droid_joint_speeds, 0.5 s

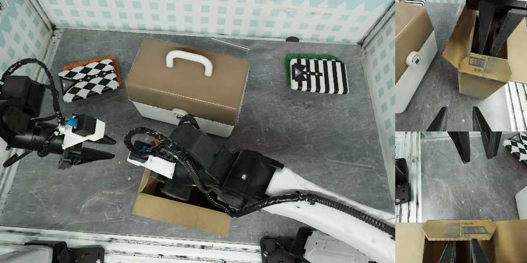R joints 59 78 65 -31 -12 -11, 178 46 221, 20 70 -68, 96 -27 0, 12. L joints -5 80 71 -78 56 86, 227 147 242, -3 -83 -56, -100 3 0, 30. Camera 19 -34 807, 39 -2 -92, -4 -100 1

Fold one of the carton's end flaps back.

[0.05, 0.26, 0.20, 0.08, 0.02, 0.04, 0.87, 0.00, 0.00, 0.00, 0.00, 0.00, 0.00, 0.67]
